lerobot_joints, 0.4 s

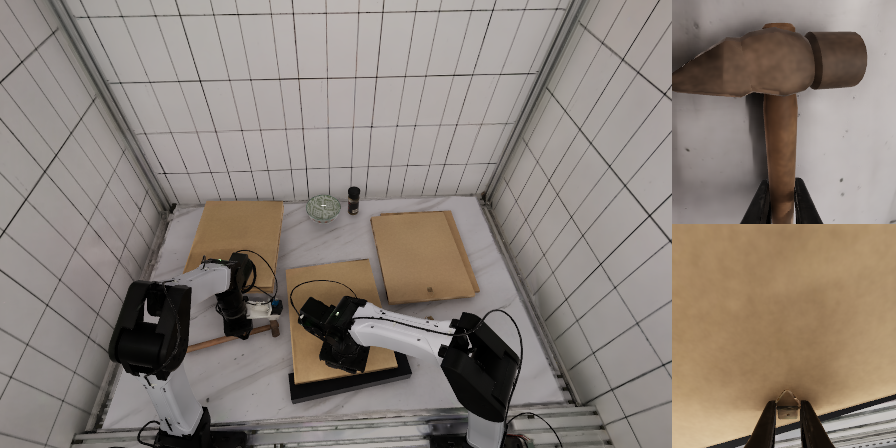R joints 60 107 76 -60 -1 75, 173 -14 66, 0 0 -100, -26 -96 0, 20. L joints -8 106 61 -54 4 65, 267 255 16, -15 -5 -99, -94 -30 16, 15. Camera -113 1 919, 65 1 -76, 2 -100 0
{"right_j1.pos": 59.6, "right_j2.pos": 107.3, "right_j3.pos": 76.4, "right_j4.pos": -59.5, "right_j5.pos": -0.8, "right_j6.pos": 74.5, "right_grip.pos": 21, "left_j1.pos": -7.8, "left_j2.pos": 105.7, "left_j3.pos": 61.0, "left_j4.pos": -54.0, "left_j5.pos": 3.6, "left_j6.pos": 64.5, "left_grip.pos": 17}

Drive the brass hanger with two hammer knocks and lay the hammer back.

{"right_j1.pos": 60.3, "right_j2.pos": 107.4, "right_j3.pos": 75.9, "right_j4.pos": -58.4, "right_j5.pos": -1.0, "right_j6.pos": 75.2, "right_grip.pos": 33, "left_j1.pos": -7.8, "left_j2.pos": 105.7, "left_j3.pos": 61.0, "left_j4.pos": -54.0, "left_j5.pos": 3.6, "left_j6.pos": 64.5, "left_grip.pos": 0}
